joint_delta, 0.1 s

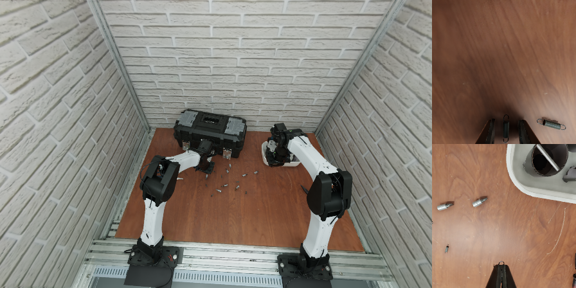R joints 13 114 103 -72 -1 4, 398 -210 138, 11 4 -99, 16 -99 -2, 4. L joints -22 122 83 -32 -2 -4, 434 128 14, 32 -11 -94, -32 -95 0, 21. Camera -93 37 870, 64 5 -77, 6 -100 -1

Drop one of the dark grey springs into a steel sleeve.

R408524564589479626496 L500500500500500500501
